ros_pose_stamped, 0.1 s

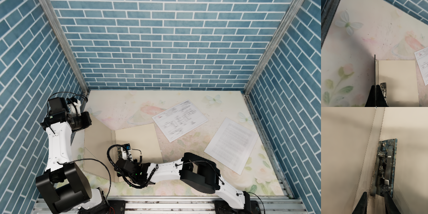R 213 249 21, 58 55 -60, 39 -83 -39, 24. L 342 392 204, 61 -15 -78, 21 -92 34, 3. Camera -130 55 896, 63 -1 -78, 0 -100 1
right_pose: {position: {x: 0.2127, y: 0.2488, z: 0.0211}, orientation: {x: -0.888, y: -0.113, z: -0.358, w: 0.266}}
right_gripper: {position: 0.0239}
left_pose: {position: {x: 0.3424, y: 0.3920, z: 0.2036}, orientation: {x: 0.930, y: 0.156, z: 0.304, w: 0.133}}
left_gripper: {position: 0.0026}

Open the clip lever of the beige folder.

right_pose: {position: {x: 0.2159, y: 0.2509, z: 0.0170}, orientation: {x: -0.885, y: -0.113, z: -0.363, w: 0.268}}
right_gripper: {position: 0.0235}
left_pose: {position: {x: 0.3433, y: 0.3931, z: 0.2055}, orientation: {x: 0.929, y: 0.160, z: 0.308, w: 0.129}}
left_gripper: {position: 0.0000}
